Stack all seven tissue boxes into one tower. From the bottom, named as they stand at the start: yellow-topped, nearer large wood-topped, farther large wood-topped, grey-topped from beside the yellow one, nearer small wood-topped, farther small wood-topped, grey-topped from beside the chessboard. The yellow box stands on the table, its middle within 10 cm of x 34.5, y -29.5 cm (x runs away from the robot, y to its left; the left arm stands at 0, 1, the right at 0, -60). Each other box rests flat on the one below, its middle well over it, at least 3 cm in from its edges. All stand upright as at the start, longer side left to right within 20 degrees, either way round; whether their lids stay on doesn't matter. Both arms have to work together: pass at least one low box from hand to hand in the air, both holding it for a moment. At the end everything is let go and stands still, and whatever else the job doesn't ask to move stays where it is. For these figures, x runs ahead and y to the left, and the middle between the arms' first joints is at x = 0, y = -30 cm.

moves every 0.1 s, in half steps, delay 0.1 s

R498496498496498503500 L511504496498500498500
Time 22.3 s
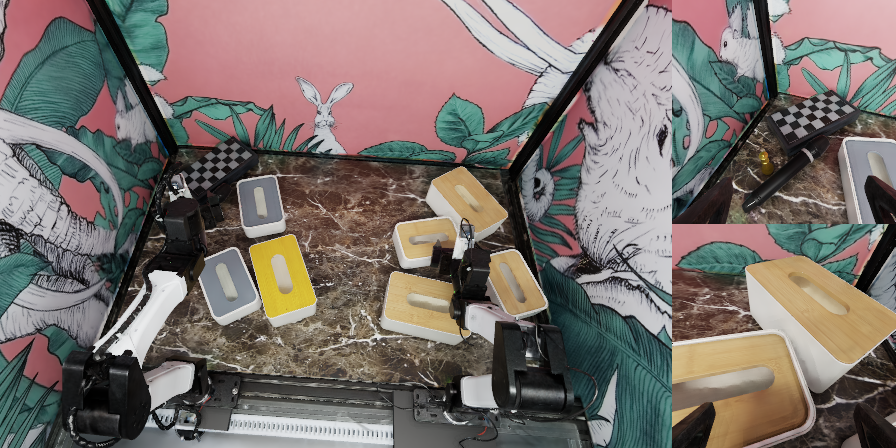C559 R587719369515542590599489489095 L416686380468534588594502534094

R495492495494496503500 L523510490493500497500
R490480490489490508500 L539518481489500496500
R485460486488484510500 L552522474487498494500
R480450479486476511500 L555522469484496493500
R472458469481468510500 L553520466484492493500
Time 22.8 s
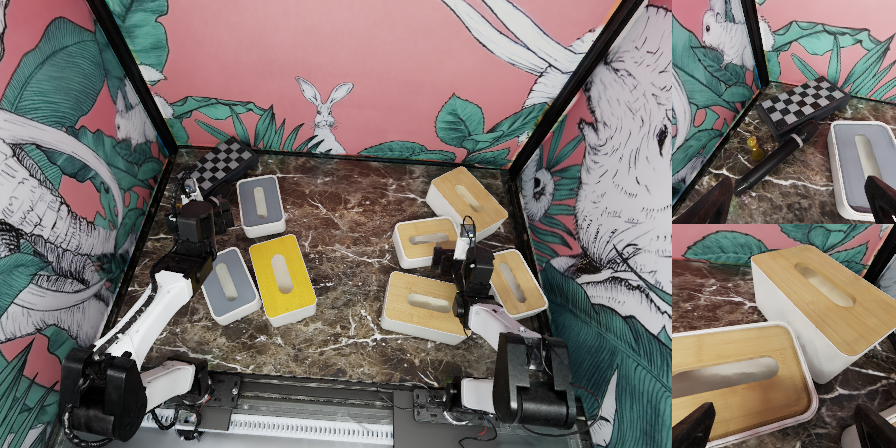C559 R586715367509547588600492495095 L425692377472542586595504530094

R465478454475458507500 L549514467486490492500
R459490444470452505500 L549512469486490492500
R456494437470446503500 L549514471486490492500
R451496434474444501500 L549520471484490493500
R449496430475440498500 L549520469484488493500
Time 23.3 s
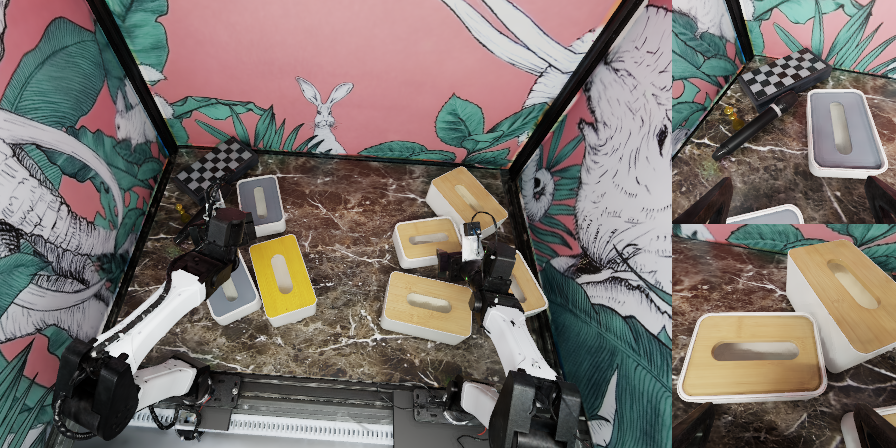C559 R582712359487560579598496519095 L439697371475552581596503528094

R448498428477440498500 L549520469482488493500
R450494428479438496480 L549518469484488493480
R450494426483438495480 L549520467485488495480
R449492424485438495489 L546522465483490495489
R451492422485440495500 L547522467483490495500
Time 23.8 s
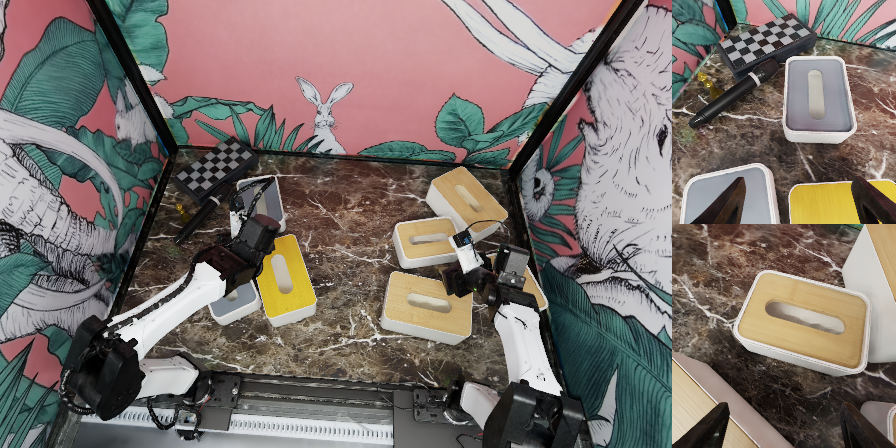C559 R576712348466571562586497550075 L452703365477563574596502528075

R451490422485440495500 L547520467485490495500
R453490421486440492500 L551520466485490495500
R455494421486440492500 L551520466483490497500
R455498419484440493500 L551520466483490497500
R454498417484442493500 L551522466483492495500
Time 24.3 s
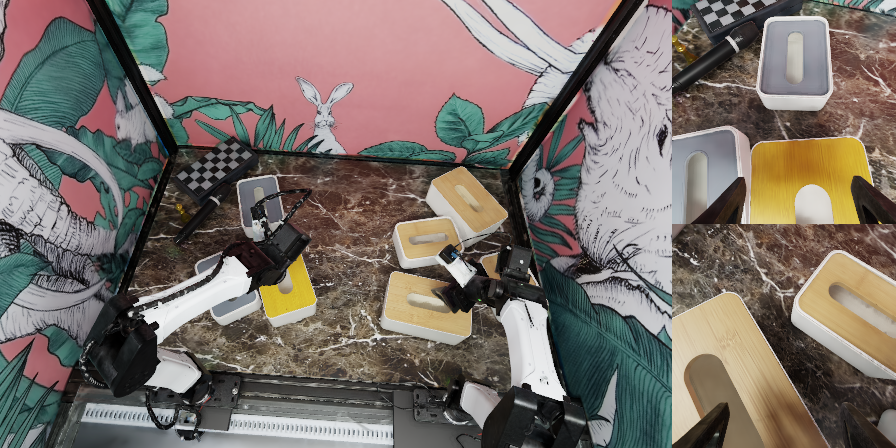C559 R570712336455578543565496576075 L465708359478571567596501530075

R455498419484444493500 L550524464483492495500
R462496436487456496500 L532516474485494497500
R469498443489462496500 L528514477487494496500
R476500447491466494500 L524510477487494498500
R476500449491468494500 L531510478489496498500
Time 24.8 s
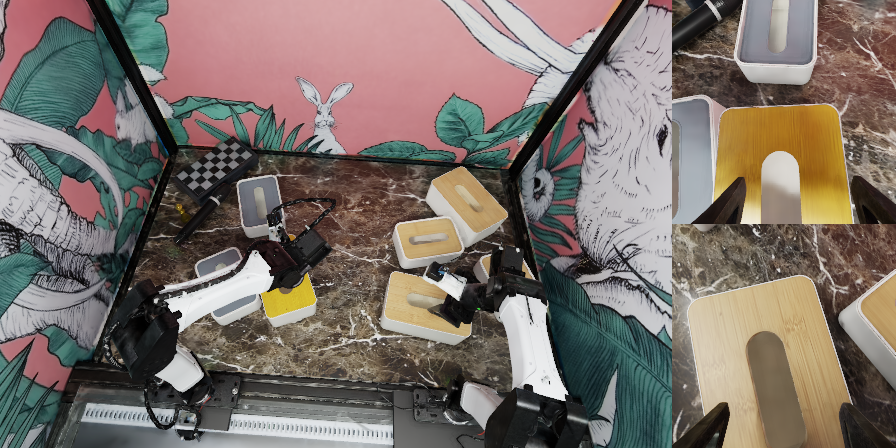C559 R565713327450583526543497590075 L473712355480577560595500532075

R479498453491472496500 L529510480490498500500
R482498459491478496500 L519508482490496500500
R485496462493480497500 L514506485492496501500
R486496466493482497500 L514504485492498501500
R486496466493484497500 L512504486492498501500
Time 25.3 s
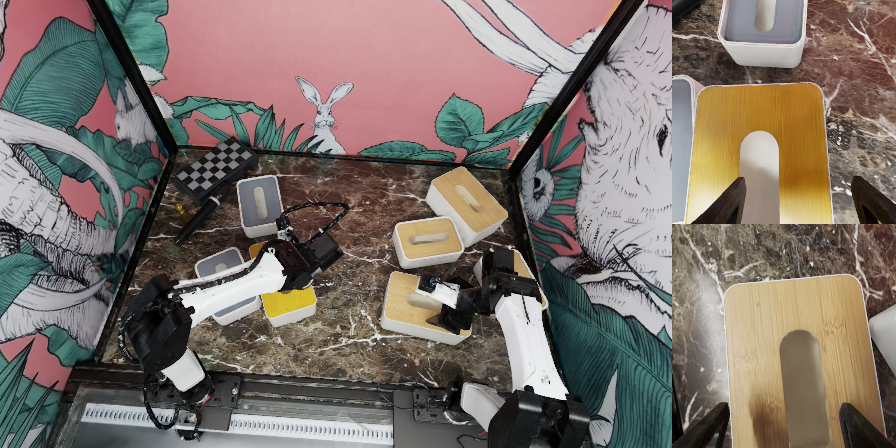C559 R563714322451585518531498595075 L478715353481580556595500532075

R486498466493484497500 L514504487492498501500
R488496466493486497500 L512504488494498503500
R491496471494490499500 L506502491
R491494473494492501500 L501500492
R492494477494494501500 L497498494
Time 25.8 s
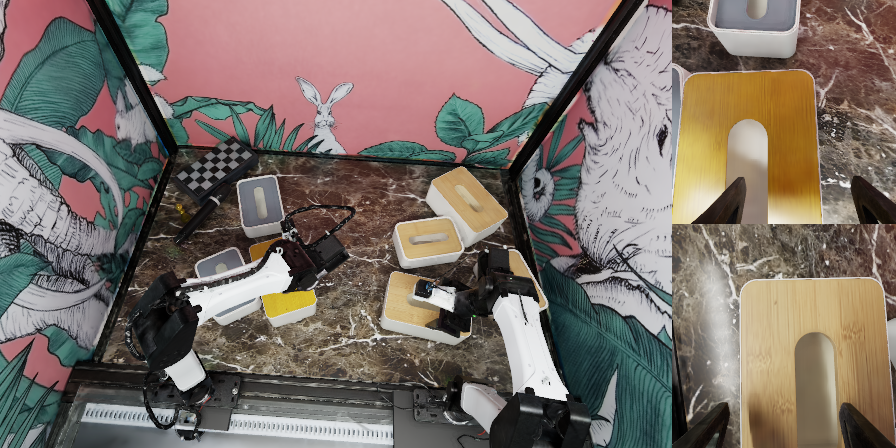C559 R562714320452586514525498597075 L480716351482582555595499533075

R492494477494496501500 L497496496
R492494477494496501500 L497496496
R492494479494496503500 L499498496
R492494481494498503500 L497500496
R496496487
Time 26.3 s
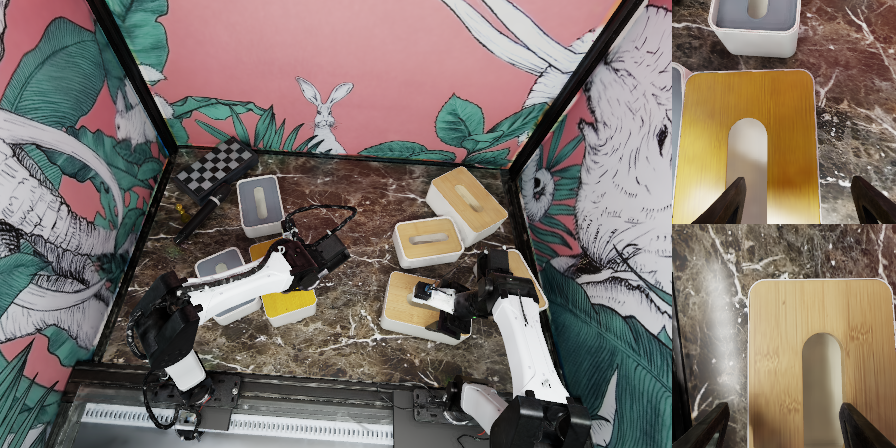C559 R561714318452587512523500597075 L481715351481582554594500533075

R497496492
R496498499
hold
R497498505
R499498504
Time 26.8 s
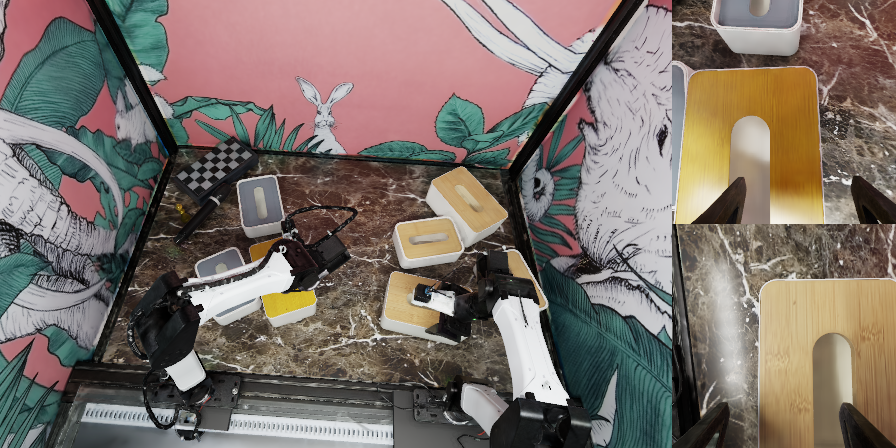C559 R561714317451587510523501597075 L480715351480582553594501533075

R499498504
R499498504
R499498504
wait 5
R500520500502498500500 L498518498
R501540496 L497538496500502498500
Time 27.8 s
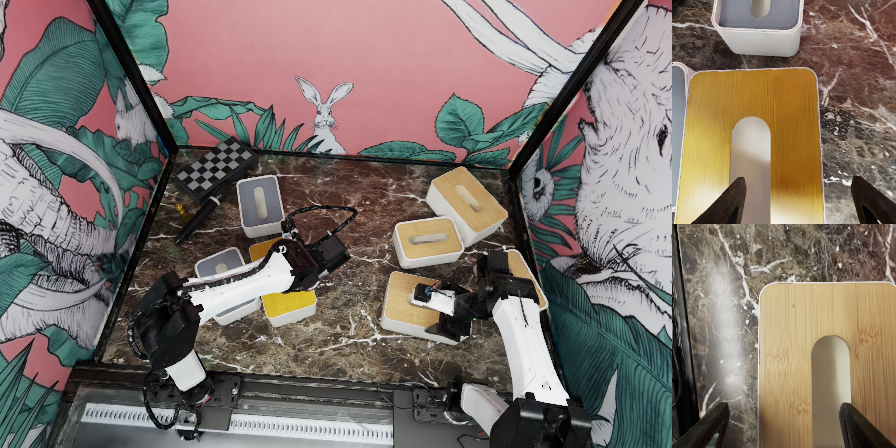C559 R560714317451586511523500597075 L480715351480582554594501533075

R501562494500498498500 L497560496
R501574492 L495574495
R502566502 L504566501
R503558508 L509556504
R503538508 L509536504
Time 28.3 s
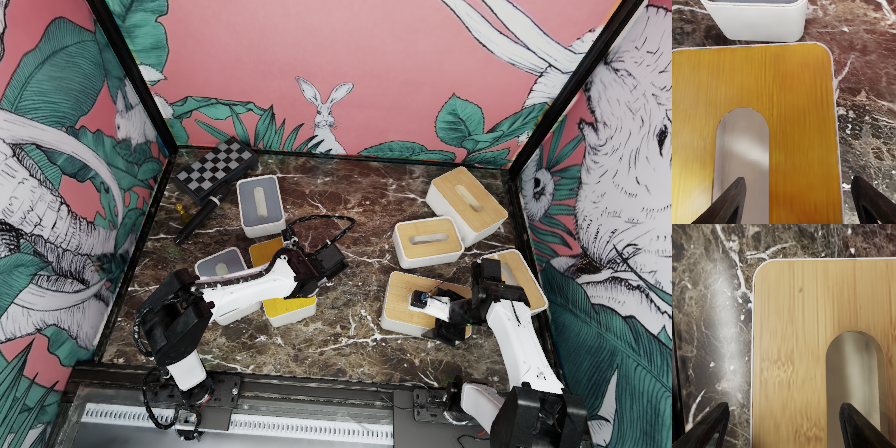C559 R560724317451586511523501597075 L480726350480582553594502533075

R502526502 L502522502
R502516498 L498512498
R501514492 L495512497
R500514488 L493512495
R499514486 L493512493
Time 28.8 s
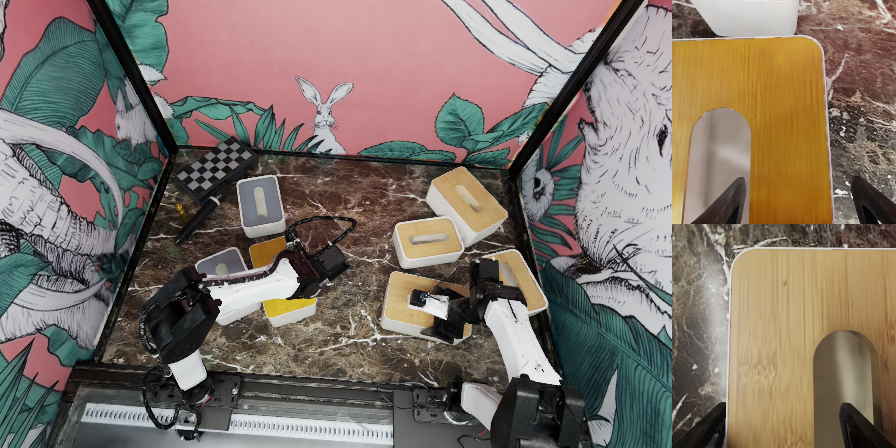C559 R561726319451586513523498597075 L481727351481582555594500533075

R500512488498498498460 L493510495498500500460
R501508492498498498460 L497506496498500498460
R501504496500498498460 L500502498500500498460
R502504498502498498460 L499500496498500498460
R502504498500498498460 L499500496498500498460
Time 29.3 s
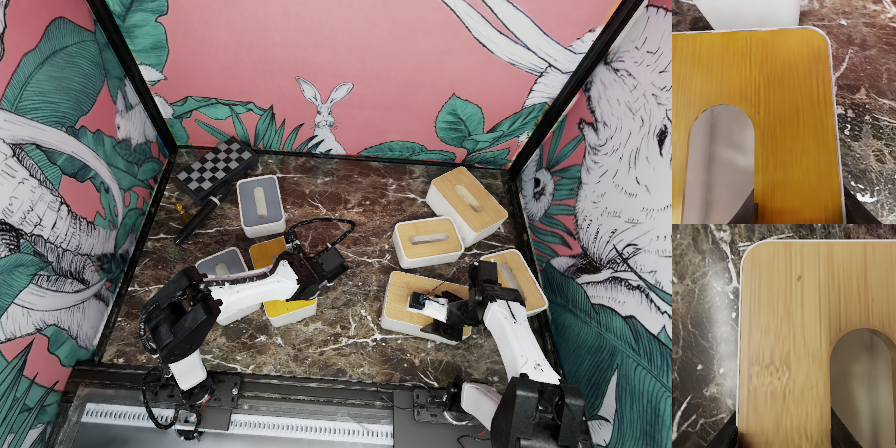C559 R560727317451586511522500597046 L481728351481582554595500533044

R502504498500498498460 L499500496498500498460
R502488498 L501486496
R502474498 L501470496498504498490
R504444501 L517456491500518498490
R505416507 L530444486500532498490
R504414511 L531444492504532497490
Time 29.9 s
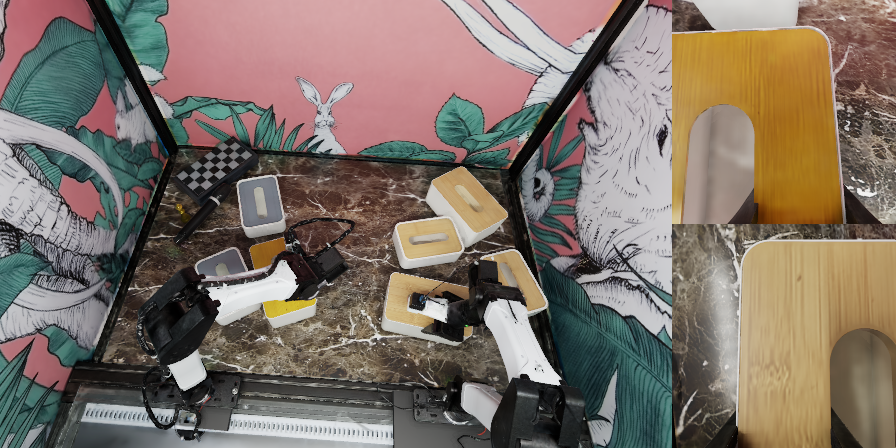C559 R561723317452587508521502598046 L481727349483583553596502528044

R503406514 L533446494506534497490
R504404509 L534450496508534497490
R504392511 L536452497508536497490
R502414510 L531458500509528496490
R503418506 L533460500509532496490
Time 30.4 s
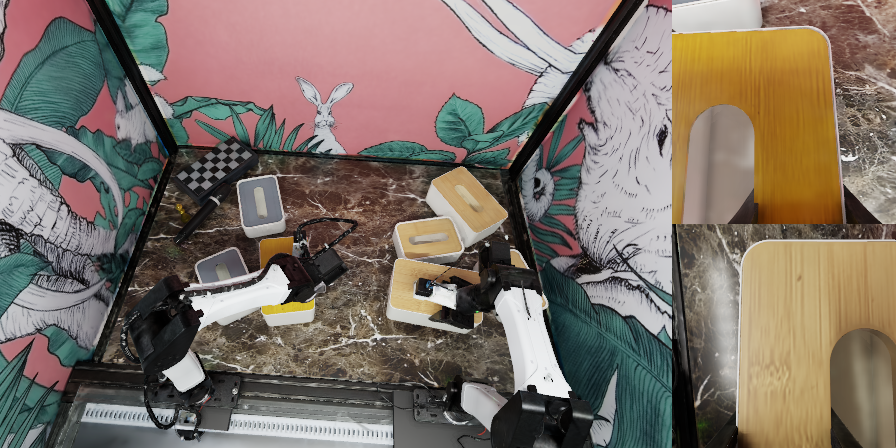C559 R562707321453588511519498598046 L486722346494584553600502508044

R502416502497504505490 L536462499509536496490
R503412508 L538460499509536494490
R504414511 L546458498511542492490
R503424506499504504490 L550458497510548490490
R502444500497504505490 L554460494510554490490
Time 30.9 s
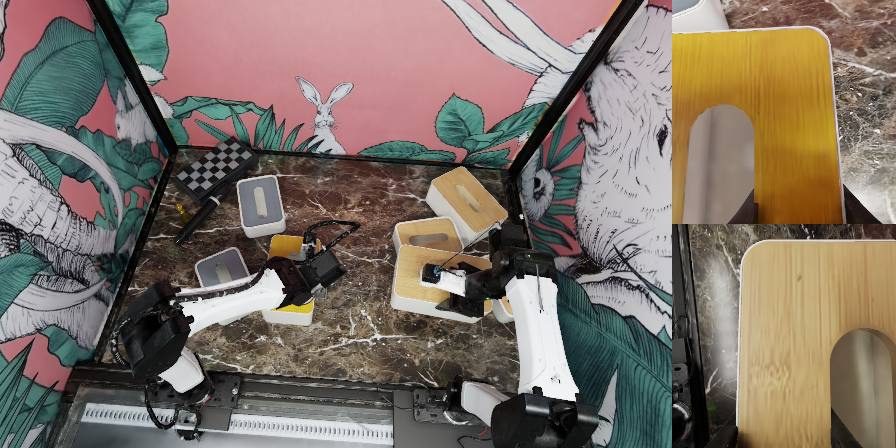C559 R563695322453588510519499598046 L489722344505585552599503486044

R502462500499504504490 L558460493512558490490
R501474496501504504490 L558460495512560488490
R502478500501504504490 L558462495512560488490
R501478504503504506490 L556460496514562485490
R501478506505504505490 L555458498514562485490
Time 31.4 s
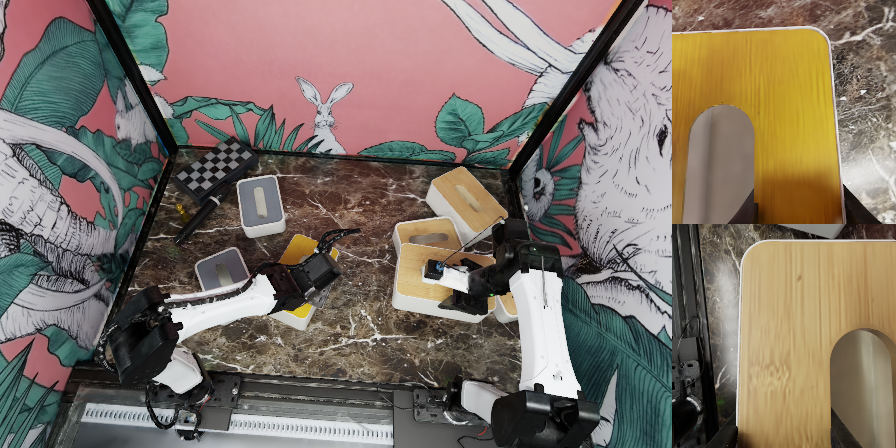C559 R563693321453588508519501598046 L495722339522587544588502452044

R499480506505504505490 L551454501513560483490
R495486505503502506490 L550452505513560483490
R494490503 L548452505515560481490
R494494501 L547452503513560481490
R496496501 L547452502513560481490
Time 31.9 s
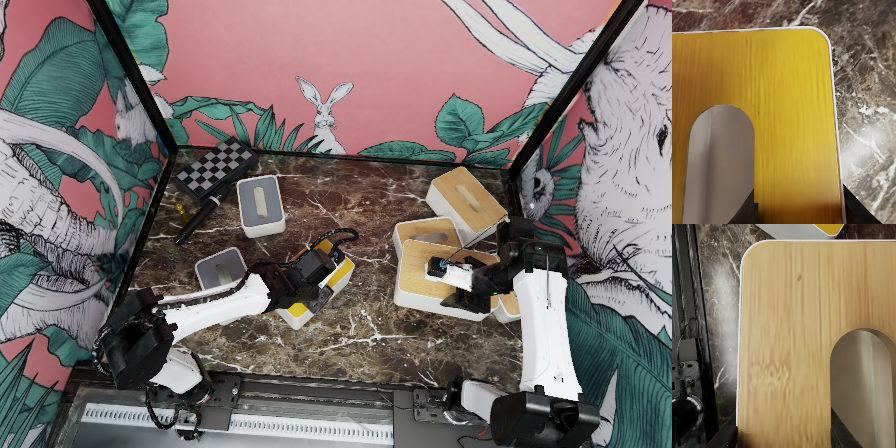C559 R563690322452587510521500598046 L498723336536588531566500425043

R496498503 L549450501515562481490
L549450501514562479490
L549450501512562479490
L549452501512562479490
L551452501511564482490
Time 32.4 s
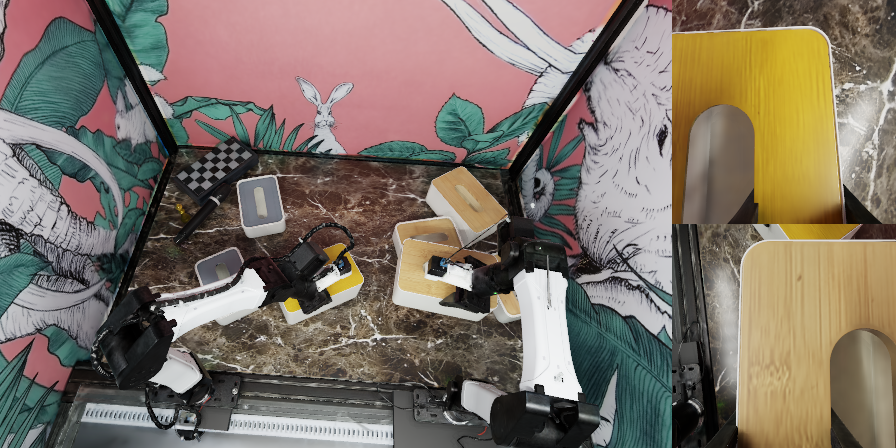C559 R563690322451587510521500598046 L501723332546587516537497407043

L553456502511564482490
L551458501511564480490
L547462500511560480490
L542466498509558480490
L543466502509548480490
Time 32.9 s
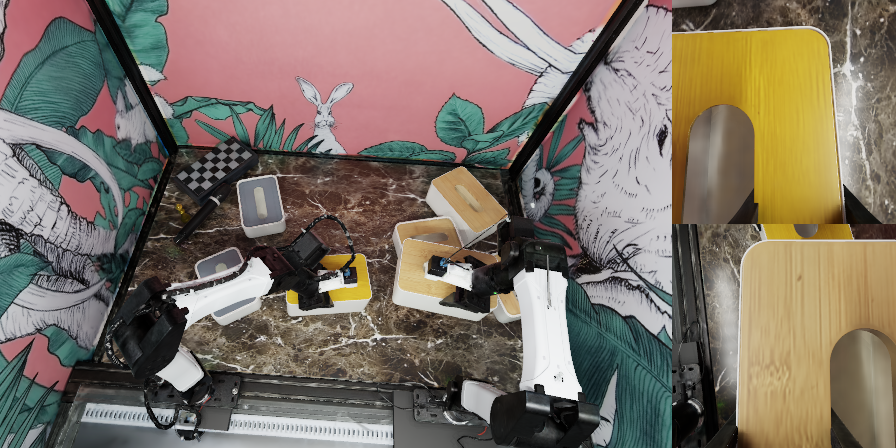C559 R563690322451587510521500598046 L504723330550587498503496400043

L542468505509544480490
L540470505507540480490
L538470505507534480490
L536466510507524480490
L534462510505516481490
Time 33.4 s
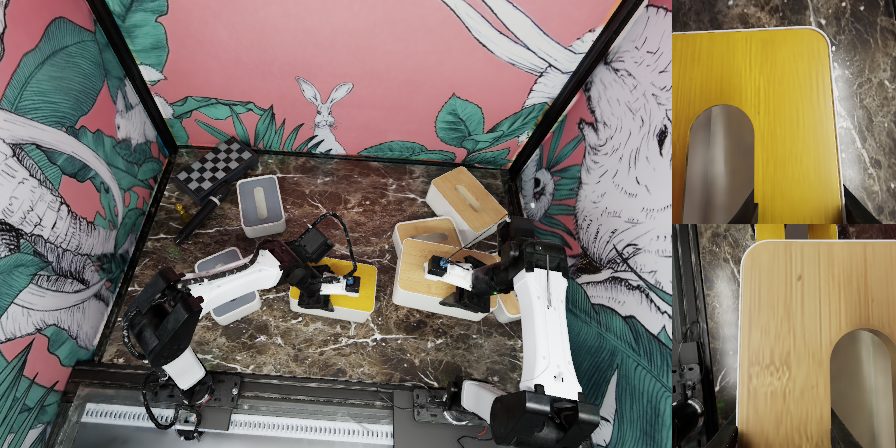C559 R563690322451587510521500598046 L505725328549586487483496402043

L535460514505510481490
L535460516504508479490
L533462516505506481490
L533462516505504481490
L529466515505504483490
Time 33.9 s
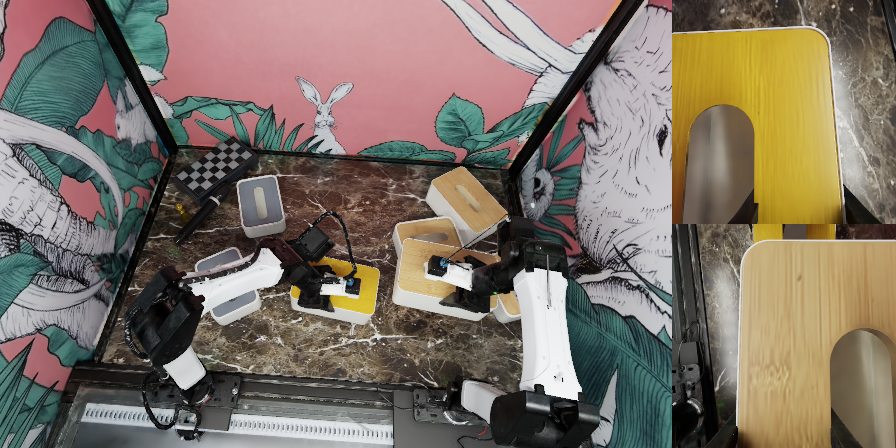C559 R563690322451587510521500598046 L507723328551585486479497402043

L522476510504502487490
L513488506502502491490
L507494503
L503496504
hold
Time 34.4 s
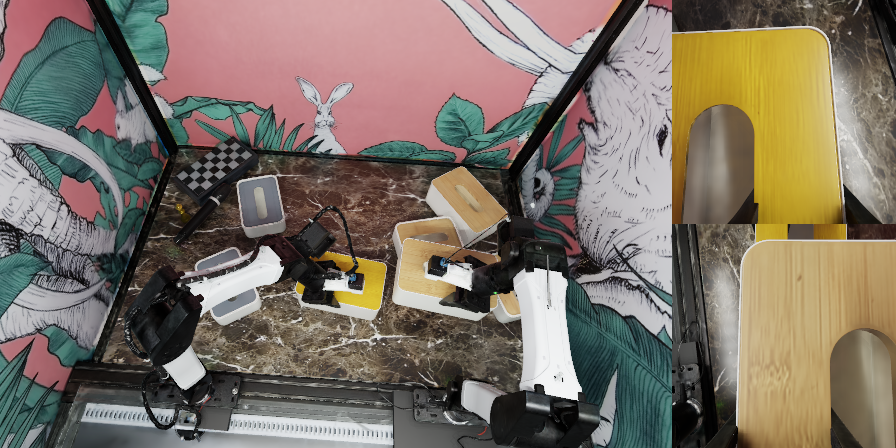C559 R563690322451587510521500598046 L509720329556582486478499403043

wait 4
L498512500
L496526499
L496540499
L491556496
L491560494495500507490
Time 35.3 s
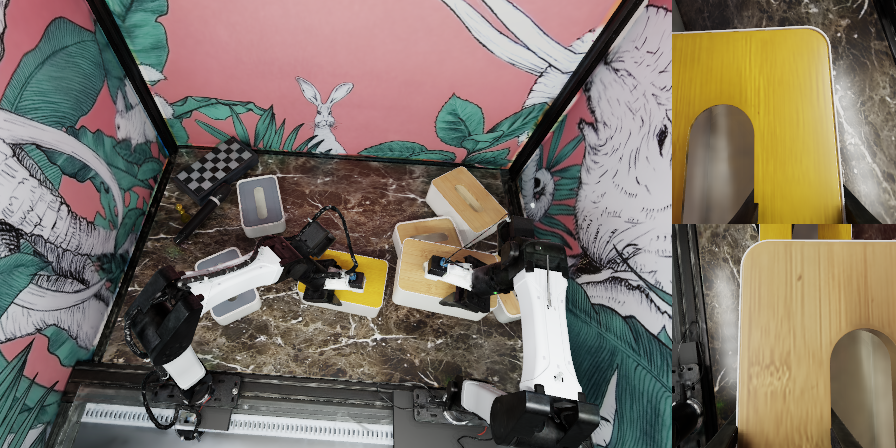C559 R563690322451587510521500598046 L510722330558581488478502403043

L493556495495500507490
L495538495
L493528493
L488522492
L488522490
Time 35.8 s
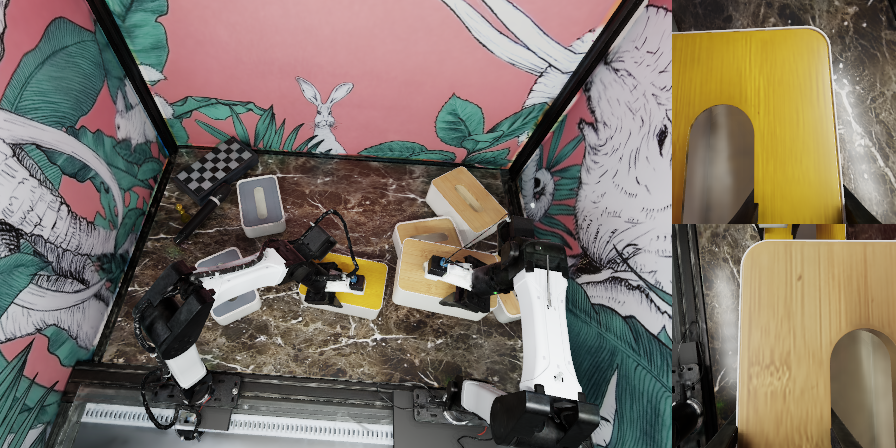C559 R563690322451587510521500598046 L511726331557581488478501403043

L486524488497500507490
L486524488497500507490
L488520488497500505517
L493512493499500504517
L498506498500500502515
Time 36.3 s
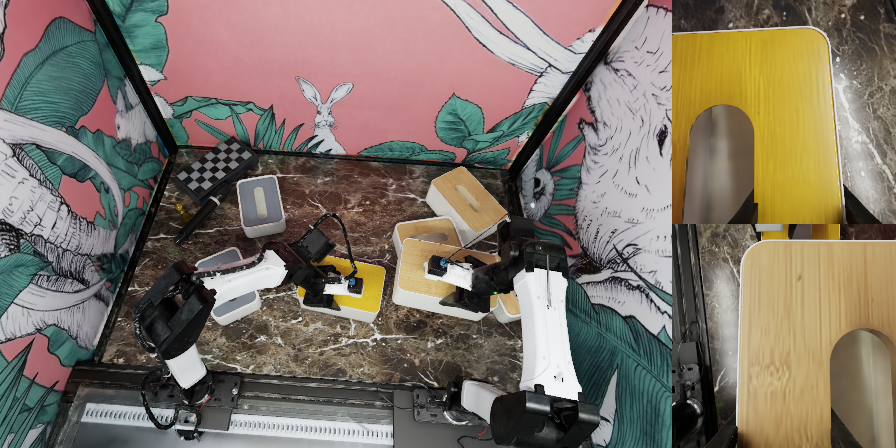C559 R563690322451587510521500598046 L510728330557581487477501403058

L493506495
L491508494497500505500
L491508494497498505500
L485496495497498505500
L481484495497498505500
L474462501
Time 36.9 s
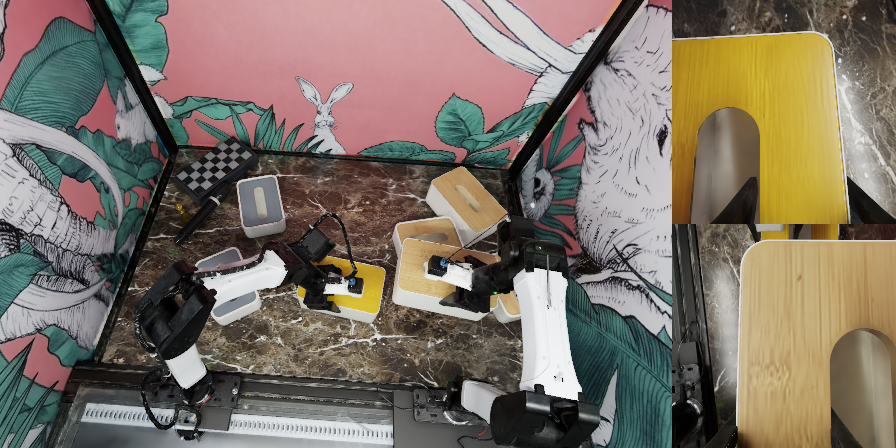C559 R563690322451587510521500598046 L509728330556582487477500403058

L470440505
L467422510502496500500
L468414512502494498500
L460428513501478496500
L452446513499464496500
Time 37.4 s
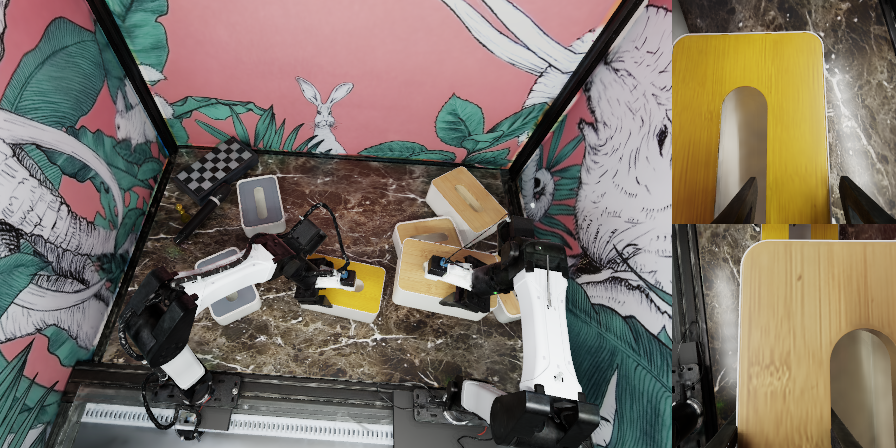C559 R563690322451587510521500598046 L503718332556582489481500402058

R486500501 L445464512497452494500
R474500503 L444482514495446497500
R452502507 L447488522497442496500
R437502510 L452488529499440496500
R431502511 L455486533503438493500
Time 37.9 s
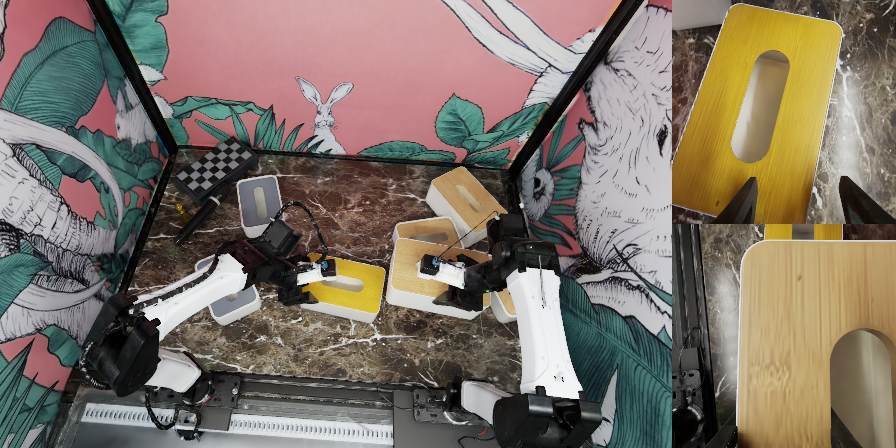C559 R556690323450587508518501598046 L492715333558581504510498401058

R431504511502508500490 L454488535503436493500
R433506514504512499490 L454488535505436493500
R432506517504512499490 L452488537505436493500
R433506521504512499490 L452488537505436493500
R433506524504512499490 L450490540507436493500
